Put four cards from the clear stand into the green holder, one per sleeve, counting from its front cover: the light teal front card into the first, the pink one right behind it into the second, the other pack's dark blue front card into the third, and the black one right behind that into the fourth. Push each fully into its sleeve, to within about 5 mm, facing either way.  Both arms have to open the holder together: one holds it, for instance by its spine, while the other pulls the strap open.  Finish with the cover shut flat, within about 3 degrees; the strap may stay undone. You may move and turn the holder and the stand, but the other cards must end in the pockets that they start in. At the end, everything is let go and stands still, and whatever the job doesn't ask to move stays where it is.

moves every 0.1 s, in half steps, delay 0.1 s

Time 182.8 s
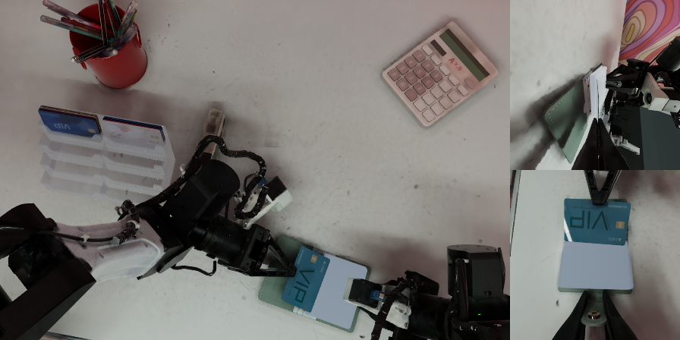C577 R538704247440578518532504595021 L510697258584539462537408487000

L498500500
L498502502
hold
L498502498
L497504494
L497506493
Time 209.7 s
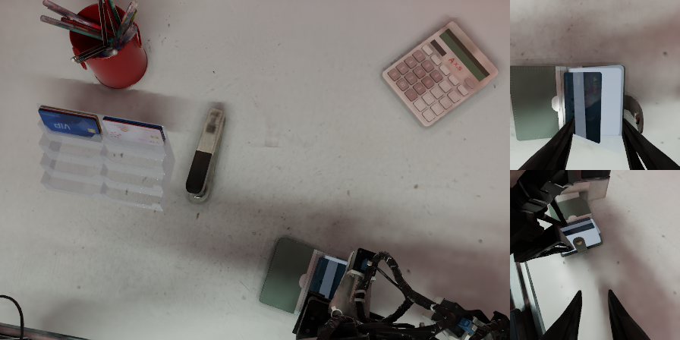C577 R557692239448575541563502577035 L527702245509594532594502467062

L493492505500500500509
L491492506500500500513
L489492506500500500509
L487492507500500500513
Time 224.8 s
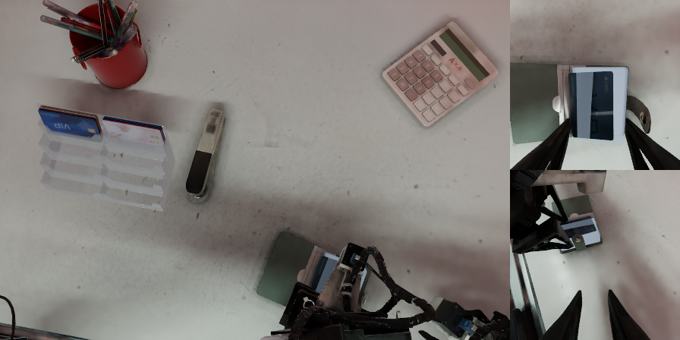C577 R557692239448575541563502577035 L525703246515594529592497462067

L500502500500500502507
hold
L500504500
L498504500
L498506500
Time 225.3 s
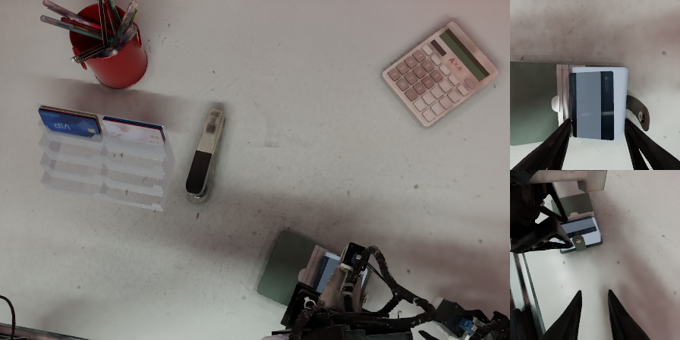C577 R557692239448575541563502577035 L525702246516594529592496462066

L498508498
L498508498
L498508500
L498506500
L498506500
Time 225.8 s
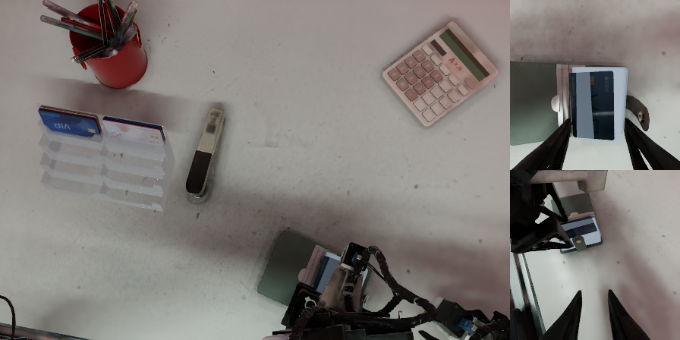C577 R557692239448575541563502577035 L525702246515595529592497462066

hold
hold
hold
L498502500500500500505
L500502500
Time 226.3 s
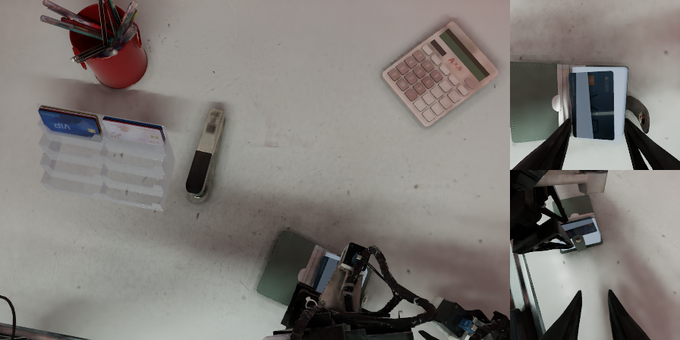C577 R557692239448575541563502577035 L525703246515595529592497462065

L500502500500500500490
L502502500500500500504
L502502500500500500490
L502502500500500502493
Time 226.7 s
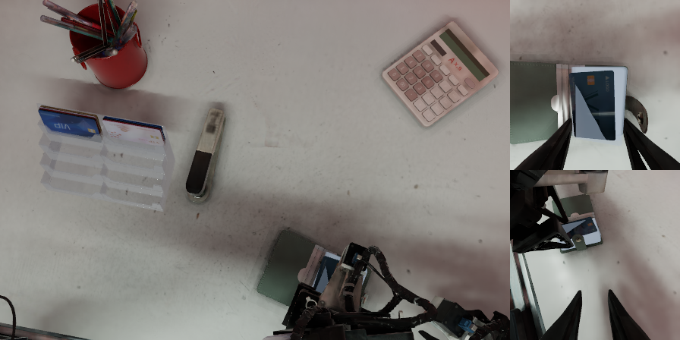C577 R557692239448575541563502577035 L525703246515595529592497462062

L502502498500500502492
L502502498
L502502500500500500490
hold
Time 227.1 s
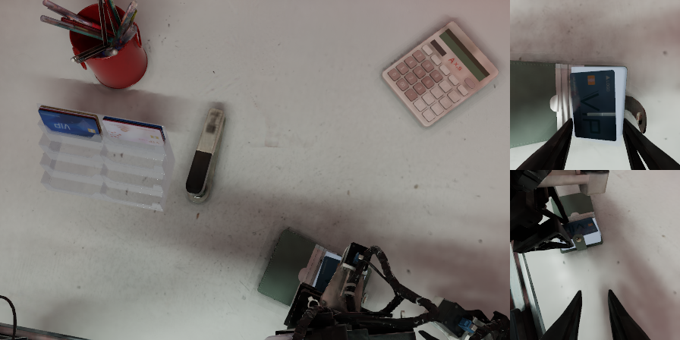C577 R557692239448575541563502577035 L525703246515595529592497462061

hold
hold
hold
hold
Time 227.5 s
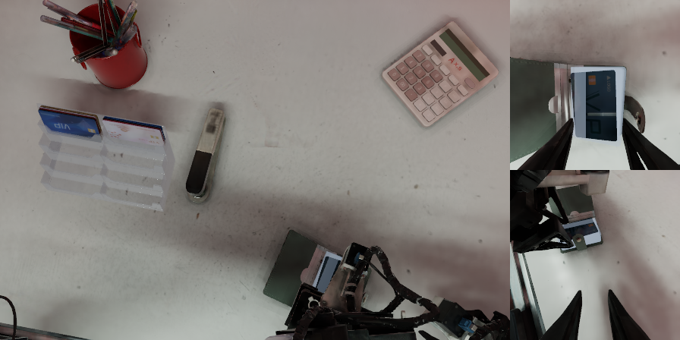C577 R557692239448575541563502577035 L526703246515595529592497462059

hold
hold
hold
hold
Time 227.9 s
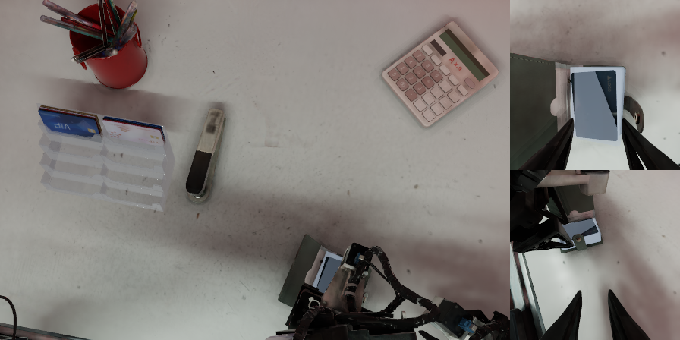C577 R557692239448575541563502577035 L526703246515595529592497462058

hold
hold
hold
hold
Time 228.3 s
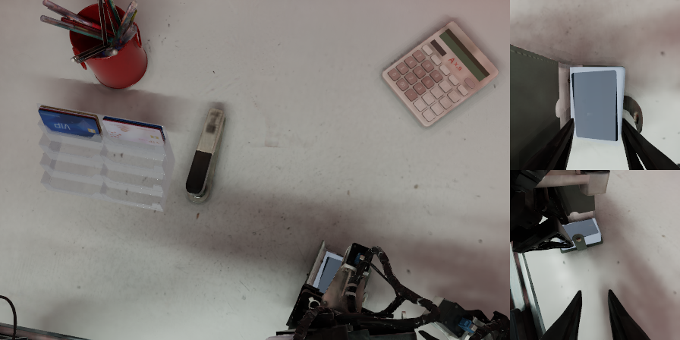C577 R557692239448575541563502577035 L526703246515595529592497462057

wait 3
L498504500
L496498501496500489490
L496494501491500473490
R483504507505490507500 L496490499485500462490
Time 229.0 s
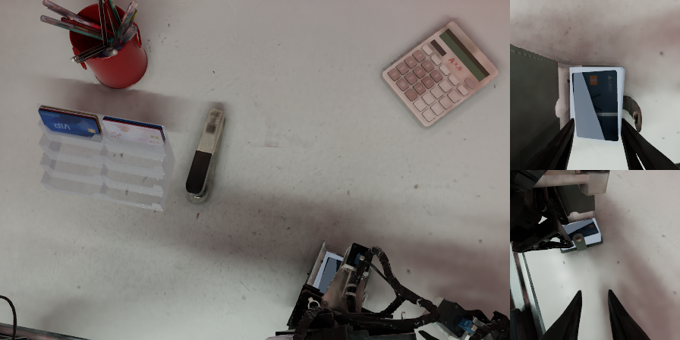C577 R557692239448575540563502577035 L526702246517594529592495462056

R464508513509478517500 L496486499479500457490
R449512520515470524506 L494486499478500457490
R442510526522466528506 L494486499478502457490
R441502534528468527506 L494484499479502455490
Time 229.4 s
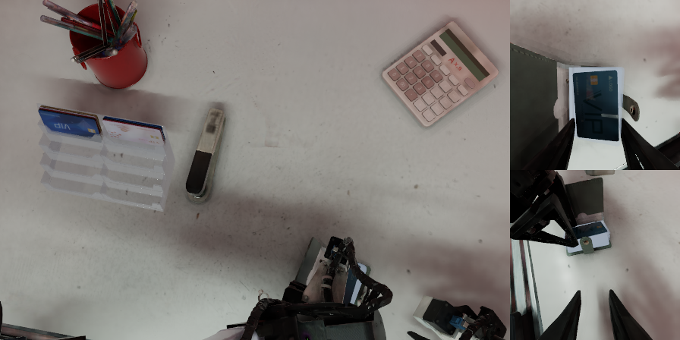C577 R553695239439571534555508583039 L525701246537590522589472464055

R442496540532472526500 L493484497479504455490
R441492542529478523500 L492484500479504455490
R442492540524484520500 L491482498479504455490
R446490539519492515500 L491484498482504459490
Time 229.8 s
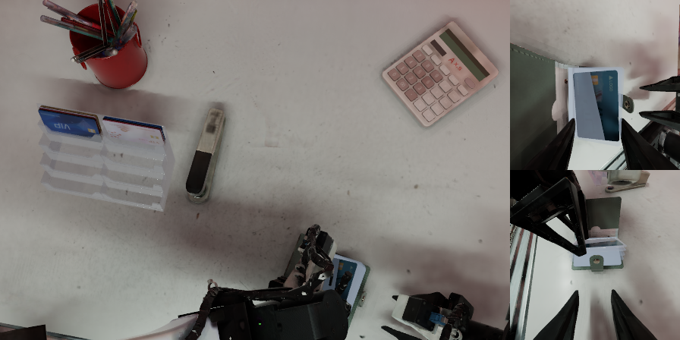C577 R543698243426561528539506592043 L524699247559579513578446469054

R454488537512500512500 L493484497485502462490
R462488536508504511500 L493484497486502468490
R475486531508506509500 L495486497490502478490
R481486528507506507500 L497488494493504487490
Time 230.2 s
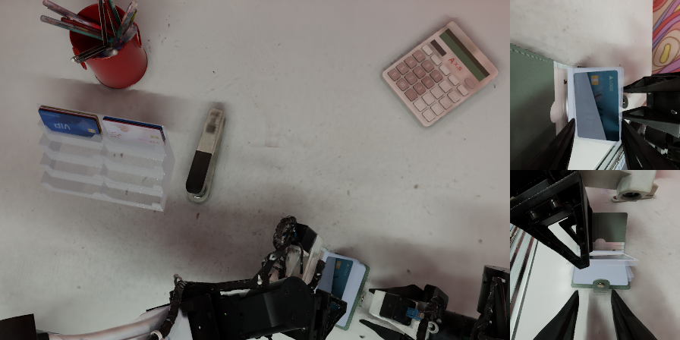C577 R537698245423558527537505593043 L523698247571570509570434472054

R482488524507504505500 L497490494495504493490
R481490520507502503500 L497490496497502494490
R482492522507504503500 L497490496497502494490
R484494521506504501500 L497490496497502494490
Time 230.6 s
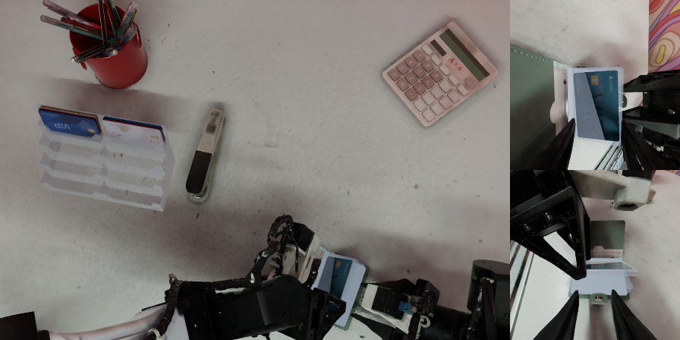C577 R534698247422557528537505593043 L523698247572569508568432473054

R484496521506504501500 L495490497497502494490
R490494520506504501500 L497490496497502494490
R491494518508502500500 L497490496497504494490
R492494514508500500500 L497492494497504496490
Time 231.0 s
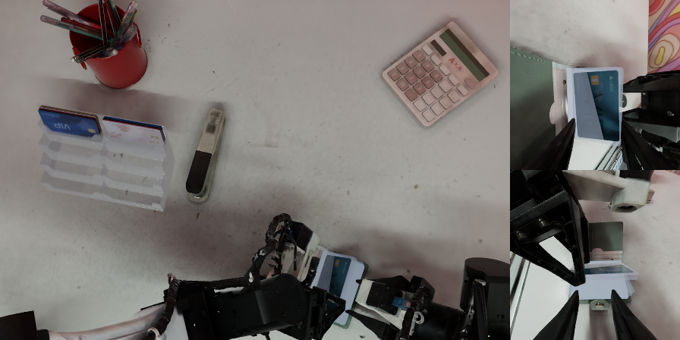C577 R533698248423557529539506592043 L523698248572569509568432474054

R494494513508500500500 L498492492497504496490
R494494513508498500500 L498490492497504496490
R494494511508498500500 L498492492497504496490
R494494511508498500500 L498492492497504496490
R494494511508498500500 L498490492497504496490
R494494511508498500500 L498490492497504496490
R506488509508498500500 L497490493496504489490
R516484507508498500500 L495488493493504485490
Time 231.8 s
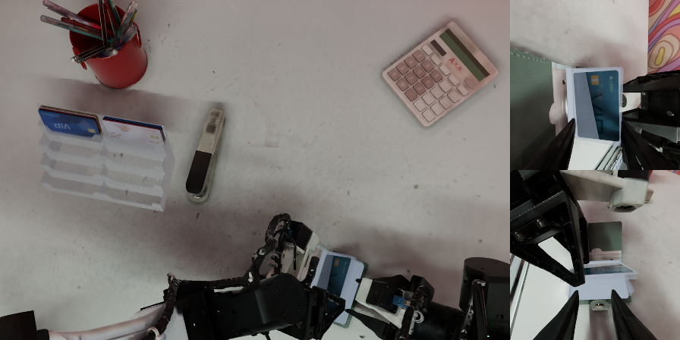C577 R532698248423557529539507592043 L523698248572568509568431474054

R517482505508498500500 L495488493493506483490
R518476507508498500500 L495486493493506485490
R514470508511496502500 L495486493493506485490
R514468508511494504500 L495486493493504487490
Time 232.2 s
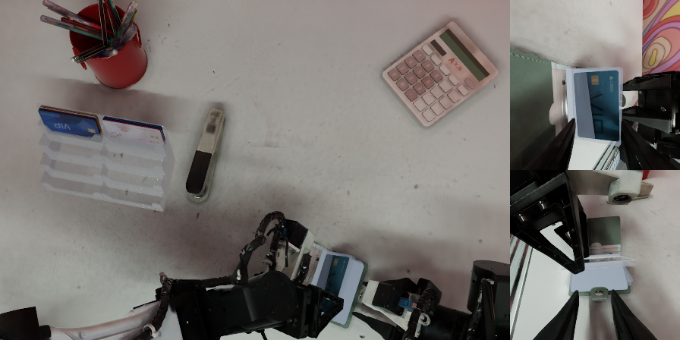C577 R535698247424558529541507591043 L522697248576564508564427475054

R511470506511494504500 L497486493493504487490
R507472505511494504500 L497486493493504487490
R501476506511494504500 L497484494493504483490
R500476508511496506500 L495484495490504478490
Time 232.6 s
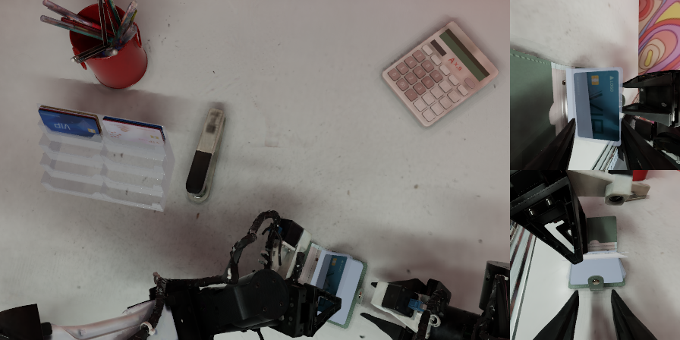C577 R538697247425559529540507591043 L522697248579561507561424476054

R498476513511496506500 L495482495489504474490
R499476515511498506500 L495480495489504474490
R497476515511498506500 L497482494492504479490
R497478515511498506500 L499484494493504485490
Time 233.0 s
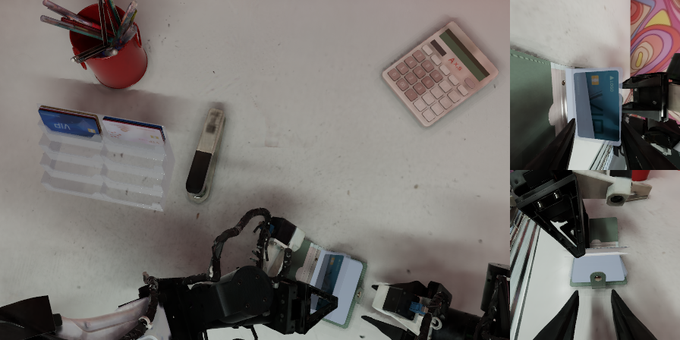C577 R538697246424558528539506592043 L521697249584554505553418479054

R499480515509498504500 L499484494494504491490
R498486511507498503500 L499484494497504493490
R499492506 L499484494497504493490
L499484494497504493490
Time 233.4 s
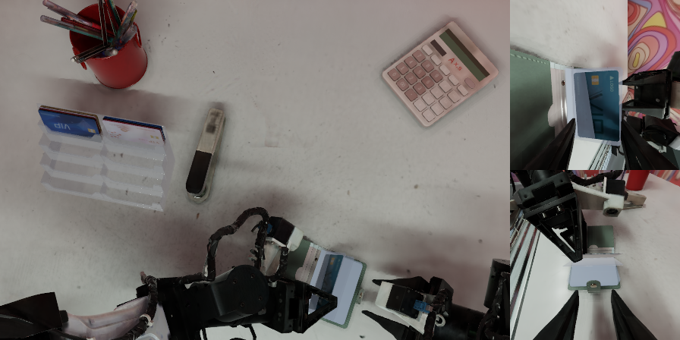C577 R538694248422555530538503592043 L521697249586552504551416480054

L499484494497504494490
L501486494497504494490
L503486493
L503488493
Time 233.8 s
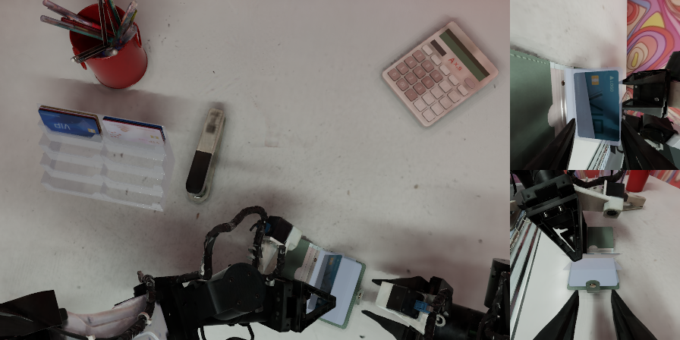C577 R538694248422555530538503592043 L520696248586551503550416481054

L503488495
L504488497
L504490497
L504490499
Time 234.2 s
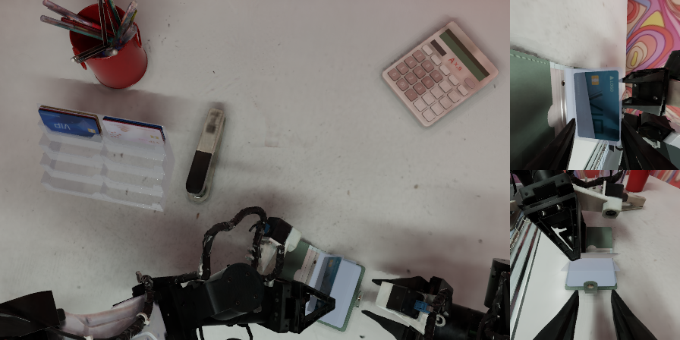C577 R538694248422555530538503592043 L520696248586550501550415482054

L504490501
L505492503
L505492505
L505492503
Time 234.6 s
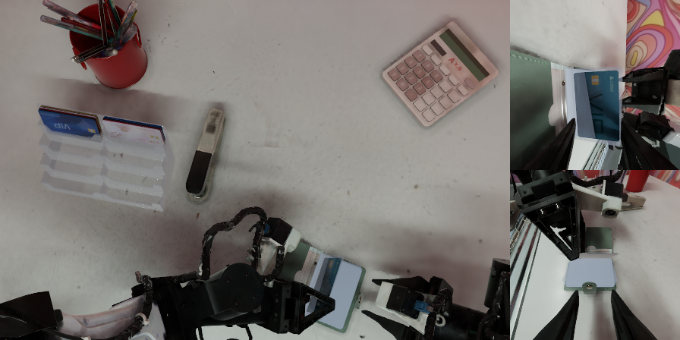C577 R538694248422555530538503592043 L520696248586550501550415482054

L505494503
L505494503
L505494505
L505494505
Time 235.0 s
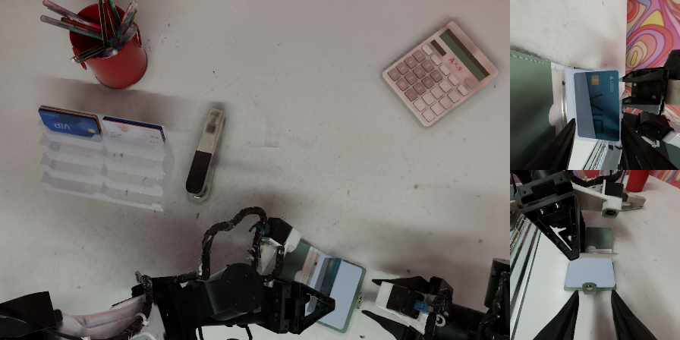C577 R538694248422555530538503592043 L520696248586550501550415482054

L505494503
L505494503
L505494505
L503494506
L505494503
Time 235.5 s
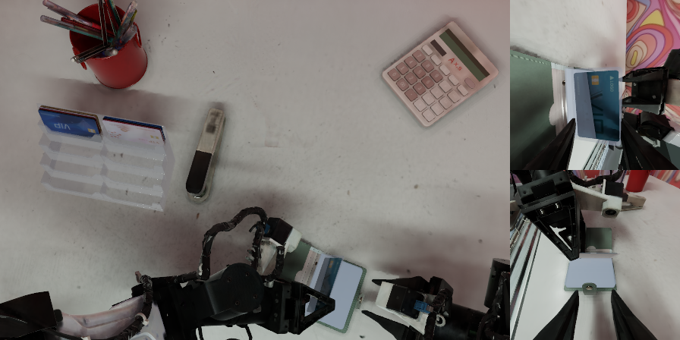C577 R538694248422555530538503592043 L520696248586550501550415482054

L505494503
L505494503502500498504
L503494504
L502496502502500500490
hold
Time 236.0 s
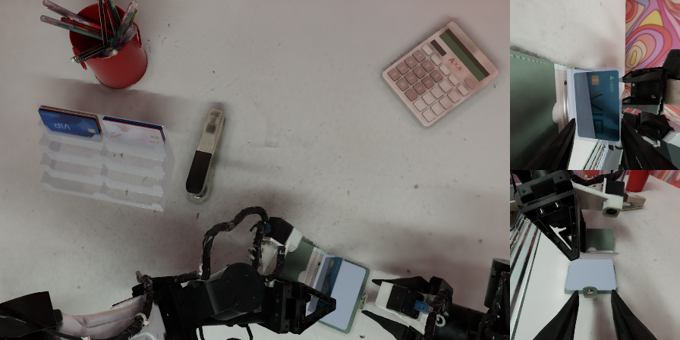C577 R538694248422555530538503592043 L520695248587550501549415481054

hold
L500500500500500500504
hold
L500500500500500500490
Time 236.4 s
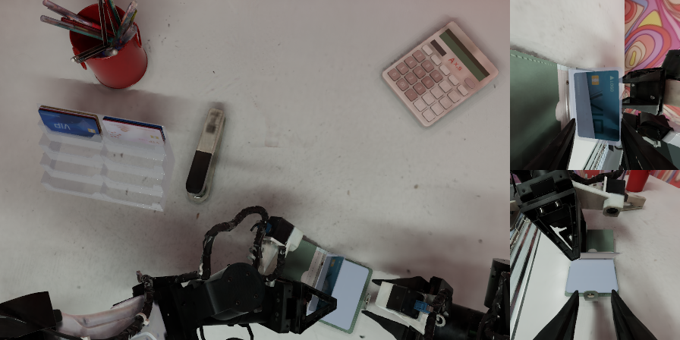C577 R538694248422555530538503592043 L521695248587550502549415481054

R480508504
R459516510
R443524513 L500500500500500500504
R442530517500506500500
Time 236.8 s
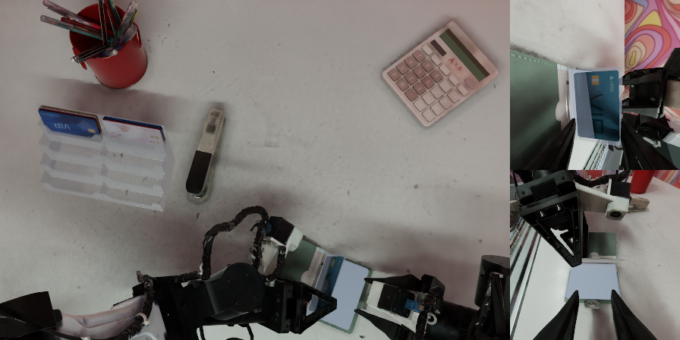C577 R534694248421555528535503594043 L521695248587550502549415481053

R466522523502512500500 L500498500500500500514
R487512525504514499500 L502498500500500500507
R503502524506514499500 L502496500500500500517
R505502515504510499500 L502498498500500502511
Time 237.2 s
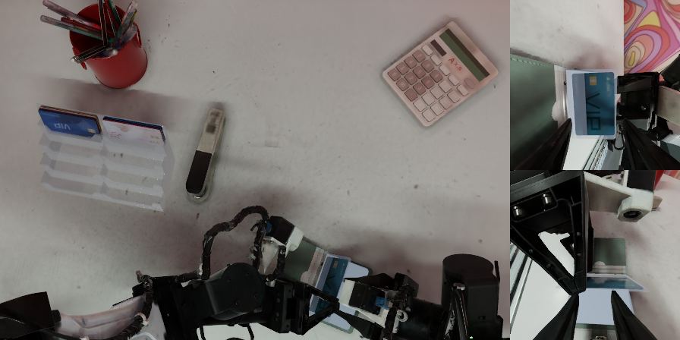C577 R527697249422556528535503593043 L521694248587549502548415480065

R503506507502506500500 L485488499498498502508
R503506504 L469478498
R502506500 L456460496
R502506500 L446458492496500511500
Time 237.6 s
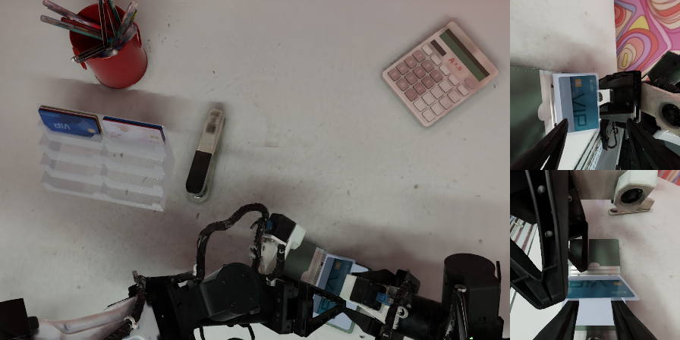C577 R528697251422555531538502592043 L521687248590544503544413479074

L448484494493500518500
L446492492492502520500
L445498488490502524500
L451496487490504522500
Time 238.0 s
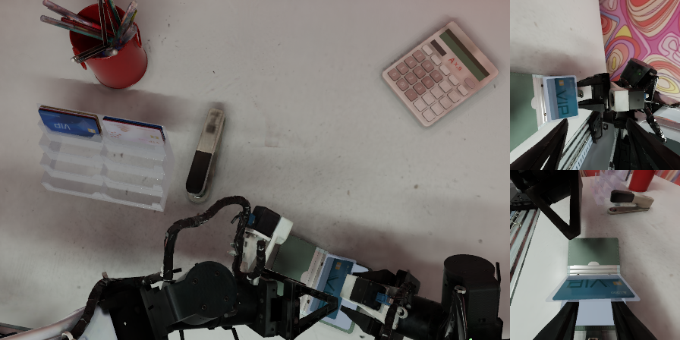C577 R528698251423555531539502592043 L516674249591541505541412478074

R480494504497500494500 L442498503501496526493
R461486510494500491500 L430510520513490534493
R445482521496500491500 L417520534520482541489
R442476538501504494500 L411520544527478544492
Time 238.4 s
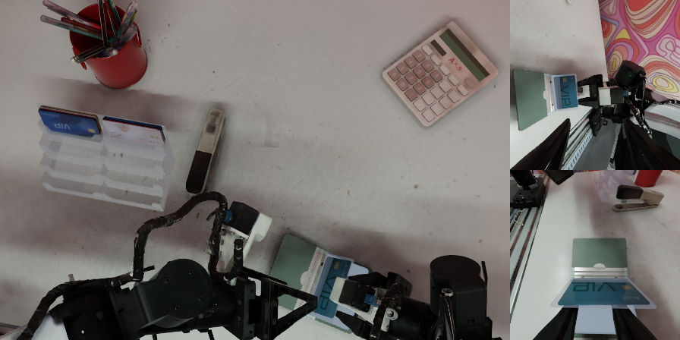C577 R523698249424559526535504593043 L508666251588546511547416474064

R444484547503508495500 L409522548529476545489
R444494547502510498500 L406524551531474547492
R446500549504510501500 L404524551532474549488
R449500551509508502500 L404522553532472549492
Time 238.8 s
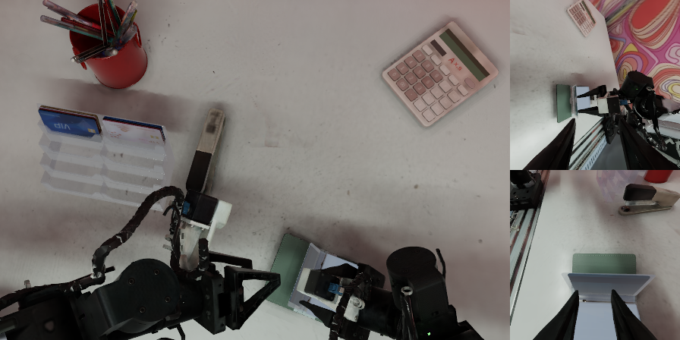C577 R515700251426562525536505593043 L498663257581552527559426467052

R453500550511508504500 L404518553531472547489
R454498548513506506500 L405516555533472547493
R484466536513506506500 L404514553533472547489
R518442517509506504500 L406512553533472545492
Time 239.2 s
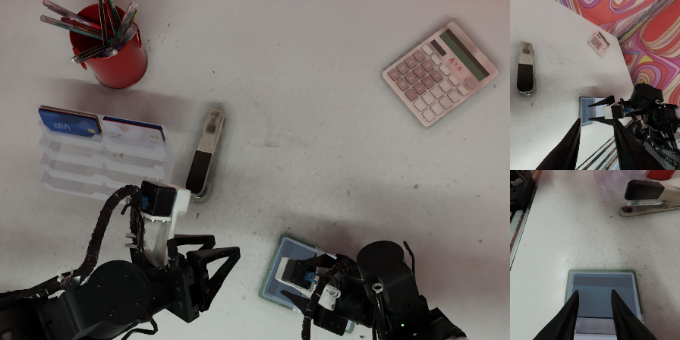C577 R509703255426562527537504593043 L485660265566556550575445463036

R524442508507504503500 L426514539521478537495
R542446494507500503500 L432514538521480535492
R556468475 L432514538519480535492
R563478465498494498500 L435512535519482533500
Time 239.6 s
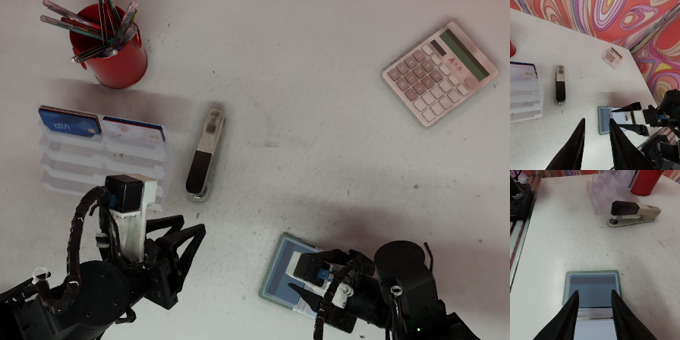C577 R515694257427560533542501591043 L476658271555555563584458464025

R566484453496490499500 L435510533519482533492
R567494444496488499500 L437512533519482533493
R574500439494486499500 L435514533519480533500
R544502445494484501500 L448520524512484528500
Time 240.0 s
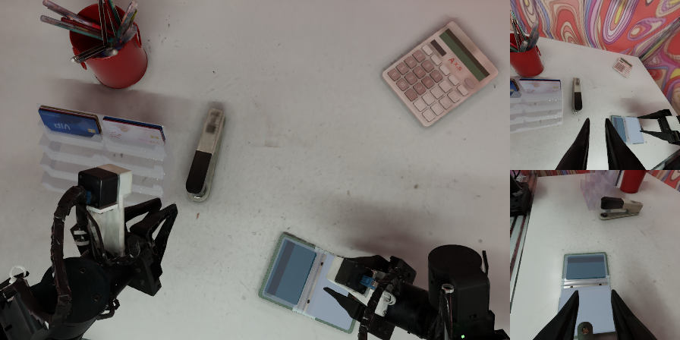C577 R526692255429560536545500589043 L470655276546551573589468466017

R540506443491482496500 L438522528516482531492
R542508443490482490500 L428522536521480537492
R542516455488486478500 L419526544524476538493
R528518468488486470500 L424524549525476536500
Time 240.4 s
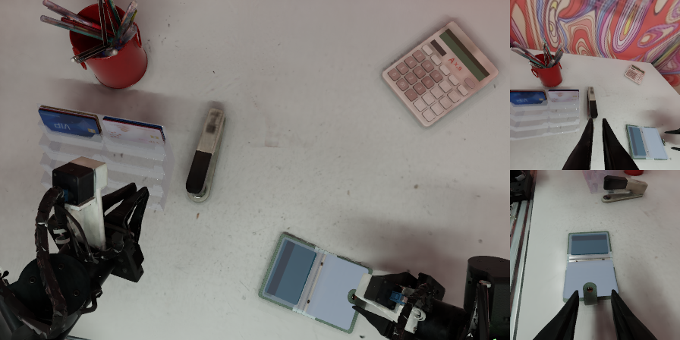C577 R536695249432566531544503590043 L461653280535545582594481471009

R510512478491486475500 L440534548523480532500
R507508484493492483500 L452544546520484529500
R507502493496496491500 L470556543514490522494
R504496497499496494500 L483560538509492515494
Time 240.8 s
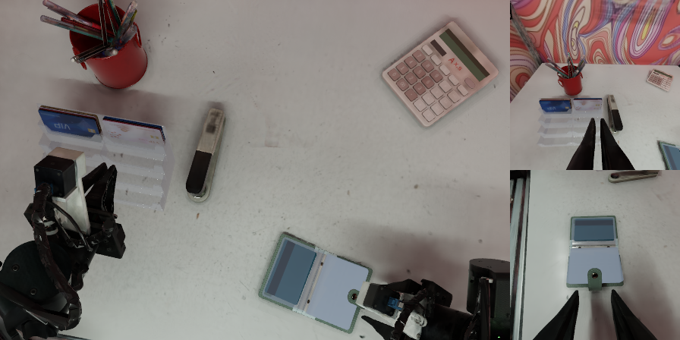C577 R539697246438574526541503591043 L451657288520537591598497480000

R500494498499496496500 L492552532506496509500
R500492498 L501550524503500506500
R498492500 L503544518
R500494500 L507540513
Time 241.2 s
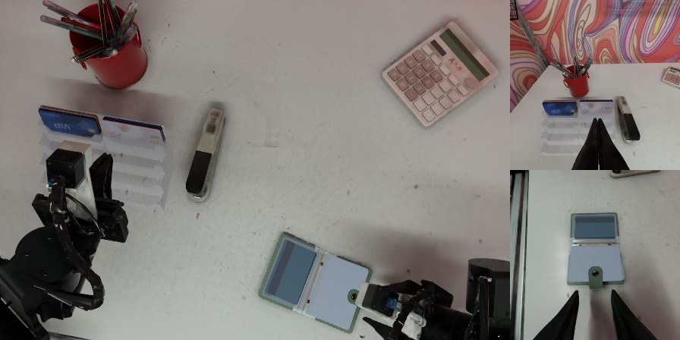C577 R539697245439575525540502592043 L450663292516536592598502482000

L506538511
L503540507
L501542506494500503500
L501546504494500503500
